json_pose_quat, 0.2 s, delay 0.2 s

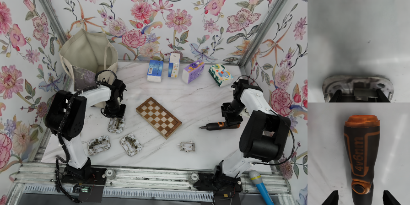R 280 -365 76, 1 0 -100, -99 -12 -1, 56. L 306 201 17, 1 0 -100, -8 -100 0, 41. Camera -150 -14 859, 55 2 -83, 4 -100 0
{"right": {"position": [0.280, -0.365, 0.076], "rotation": [0.004, -0.748, 0.664, -0.004], "gripper": 0.056}, "left": {"position": [0.306, 0.201, 0.017], "rotation": [0.001, 0.999, -0.042, 0.007], "gripper": 0.041}}

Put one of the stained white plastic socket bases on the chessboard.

{"left": {"position": [0.296, 0.201, 0.057], "rotation": [-0.004, 0.999, -0.047, -0.008], "gripper": 0.000}}
